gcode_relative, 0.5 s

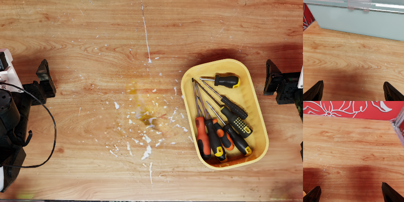R 361 -309 95, 87 5 -49, 8 -100 3, 93. L 351 302 73, 89 11 -45, 13 -99 1, 94. Camera 159 4 757, 17 0 -99, 1 -100 0

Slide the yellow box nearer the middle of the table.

T1 G91 G1 X-13.9 Y25.5 Z9.3 A1.4 B19.5 C3.8 S79.7
